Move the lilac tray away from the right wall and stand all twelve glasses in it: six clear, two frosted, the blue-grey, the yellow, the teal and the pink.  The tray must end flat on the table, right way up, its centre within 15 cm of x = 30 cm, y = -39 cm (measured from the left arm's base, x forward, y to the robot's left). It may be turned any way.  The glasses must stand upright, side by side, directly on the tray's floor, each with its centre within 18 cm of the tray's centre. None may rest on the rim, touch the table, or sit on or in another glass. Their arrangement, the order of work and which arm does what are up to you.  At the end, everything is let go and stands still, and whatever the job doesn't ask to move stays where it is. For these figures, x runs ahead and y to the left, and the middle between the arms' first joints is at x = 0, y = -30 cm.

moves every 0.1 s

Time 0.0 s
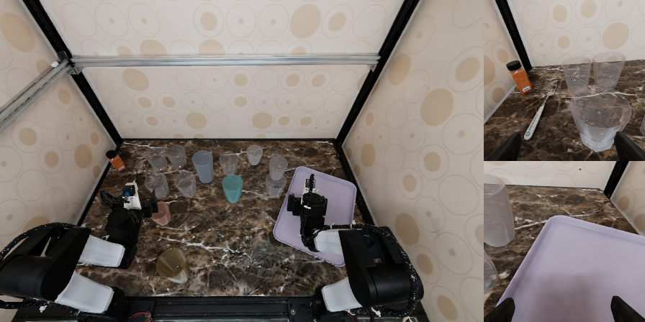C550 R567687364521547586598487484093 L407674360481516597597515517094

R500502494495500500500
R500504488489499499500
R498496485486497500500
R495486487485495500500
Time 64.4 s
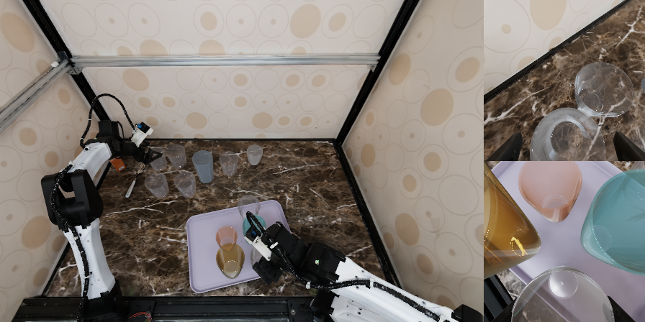C550 R517680303461587531560499580077 L408675412550563559575503434092

R500503501 L500526502500500500500
R500504501 L500530499498501500500
R500504501500500500514 L501521498
R500503501500500500512 L501511499
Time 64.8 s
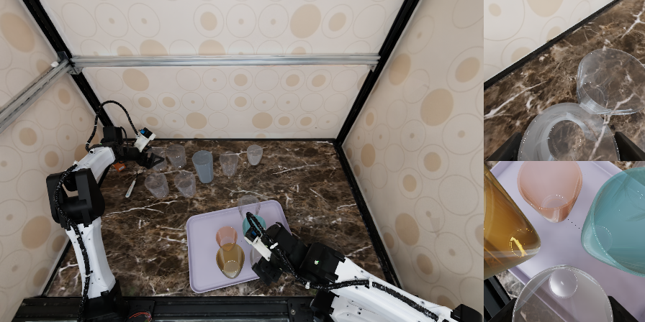C550 R517681303460586531560499580085 L408682412550564558575501434092

R500501501500500500507 L500503500
hold
R502502500 L500502499
R502502500 L500502499
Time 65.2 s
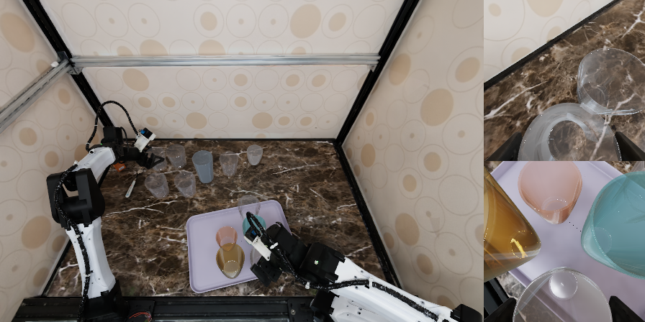C550 R516681304460586531560499580089 L408682412550564558575502434092

R501502499 L500502499
R501502499 L500502499
R502494499 L500502499500500500495
R503486498 L500502499500500500495
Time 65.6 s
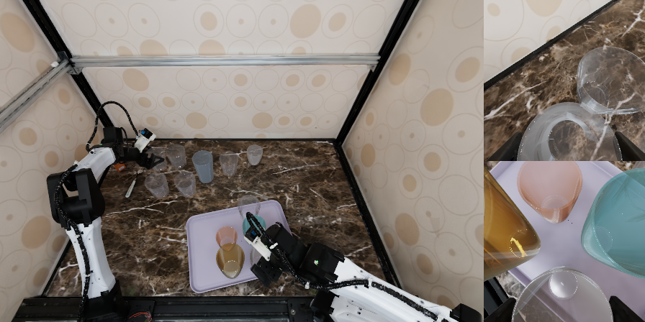C550 R517681303460587531560499580089 L408683412550564558574502433090

R503474500500499499505 L500501499500500499492
R501461503500499500505 L500499500500500500492
R502454510501501501500 L501498501500500500492
R506456513501502501500 L501498501500500500492
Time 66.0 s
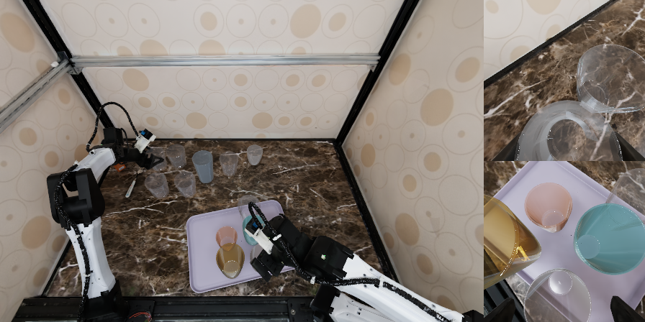C550 R517670306459585534562498579093 L408683412550564558574502433084

R512465518501503500500 L502493497498500499495
R515471522501502500500 L502487493495500499495
R516478528501502501500 L503476491495500498506
R514481531502501502500 L503465491495500499500
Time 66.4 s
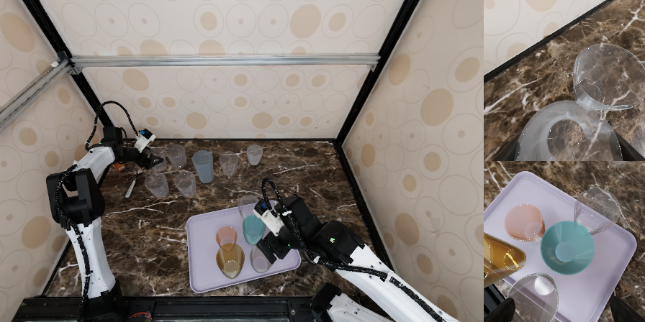C550 R522662316462584539569498572093 L408682410551566555574498433083

R512487533502500503500 L502453493
R510489534504499503500 L502444493
R508490538505500505500 L503439489502501500500
R506487541508500506500 L503438485
